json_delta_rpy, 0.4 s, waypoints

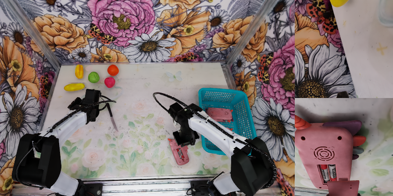R 191 -184 74, -26 -9 -96, 28 -96 1, 23. L 390 371 110, 42 76 -50, -27 -42 -86, 0. Camera 31 6 843, 48 -2 -88, -3 -100 1

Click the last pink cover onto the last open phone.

{"right": {"position": {"x": -25.7, "y": 10.7, "z": 2.0}, "rotation": {"roll": 0.9, "pitch": -0.3, "yaw": -1.3}, "grip": 0.00}, "left": {"position": {"x": 0.2, "y": -0.2, "z": -0.5}, "rotation": {"roll": 0.3, "pitch": 0.1, "yaw": -0.3}}}
